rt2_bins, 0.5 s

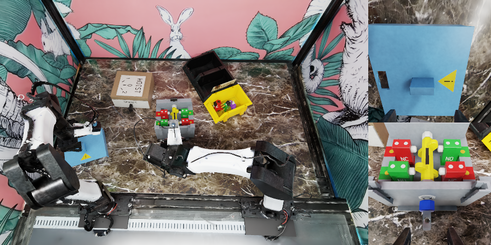R 232 47 107, 76 4 -65, 6 -100 1, 35. L 214 426 109, 0 0 -100, -94 -34 0, 59. Camera -97 6 875, 47 1 -88, 2 -100 0

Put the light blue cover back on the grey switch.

0 128 128 128 128 128 128 158 133 132 109 128 128 128 91
